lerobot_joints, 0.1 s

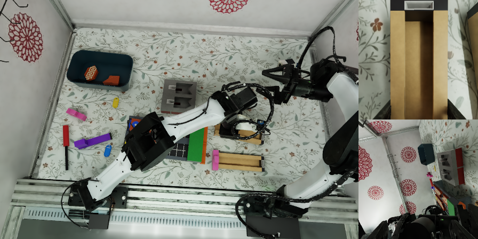R joints -15 113 85 -71 -81 5, 382 -232 207, 22 96 -17, -24 -12 -96, 75. L joints -56 141 119 -50 17 40, 263 -176 37, -8 -41 -91, -98 18 1, 56. Camera 25 37 800, 34 0 -94, 5 -100 2
{"right_j1.pos": -14.9, "right_j2.pos": 112.9, "right_j3.pos": 84.9, "right_j4.pos": -70.8, "right_j5.pos": -80.5, "right_j6.pos": 5.0, "right_grip.pos": 81, "left_j1.pos": -56.1, "left_j2.pos": 141.2, "left_j3.pos": 119.0, "left_j4.pos": -49.7, "left_j5.pos": 17.1, "left_j6.pos": 40.5, "left_grip.pos": 60}

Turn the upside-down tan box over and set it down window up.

{"right_j1.pos": -14.9, "right_j2.pos": 112.9, "right_j3.pos": 84.9, "right_j4.pos": -70.8, "right_j5.pos": -80.5, "right_j6.pos": 5.0, "right_grip.pos": 81, "left_j1.pos": -56.2, "left_j2.pos": 141.4, "left_j3.pos": 117.2, "left_j4.pos": -47.3, "left_j5.pos": 16.9, "left_j6.pos": 40.6, "left_grip.pos": 42}
